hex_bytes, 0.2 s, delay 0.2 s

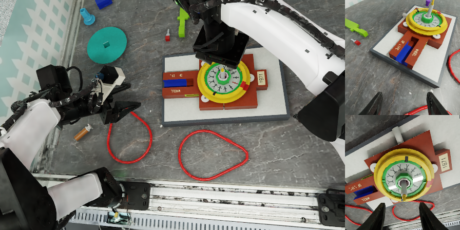R 7 564 318, 0 100 2, 91 0 -41, 48. L -237 609 272, 74 56 38, 47 -2 -88, 58. Camera 712, -19 93 32, 98 20 0

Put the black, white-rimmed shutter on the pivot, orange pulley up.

8008008008008008007A87FB8057FC80A8097F65E6
